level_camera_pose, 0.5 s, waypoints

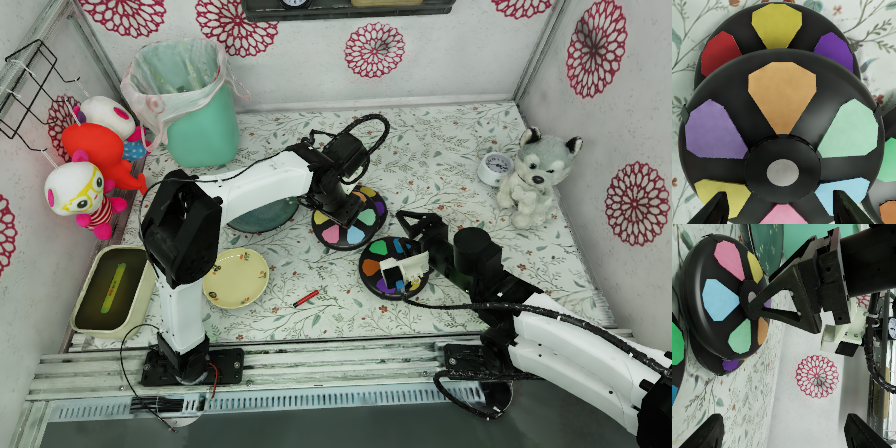R 121 680 428, -60 27 76, -16 -96 21, 71. L -8 736 511, 18 95 27, 82 1 -58, 63. Camera 832, -2 84 55, 100 2 0
R530670357440527576484404521071 L498684378518595527582501442063

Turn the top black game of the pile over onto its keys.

R530670357440527576484404521070 L499689378517595526582501443064
